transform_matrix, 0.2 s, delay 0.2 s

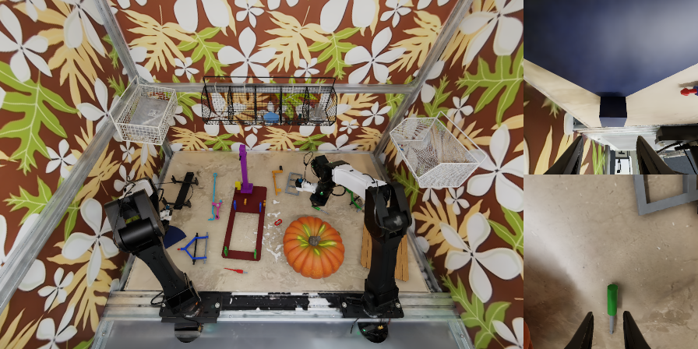R 389 -176 51, 4 7 -100, 87 -49 0, 27. L 205 480 63, -48 11 -87, -19 -98 -2, 49. Camera -118 66 881, 63 0 -78, 0 -100 0
right matrix: 0.491 0.871 0.037 0.389 0.868 -0.492 0.067 -0.176 0.077 -0.001 -0.997 0.051; gripper: 0.027
left matrix: 0.858 -0.191 -0.476 0.205 -0.160 -0.981 0.106 0.480 -0.487 -0.015 -0.873 0.063; gripper: 0.049

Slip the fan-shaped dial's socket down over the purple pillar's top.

right matrix: 0.491 0.871 0.038 0.389 0.868 -0.492 0.067 -0.176 0.077 -0.001 -0.997 0.051; gripper: 0.028
left matrix: 0.853 -0.191 -0.485 0.203 -0.163 -0.982 0.098 0.479 -0.495 -0.004 -0.869 0.065
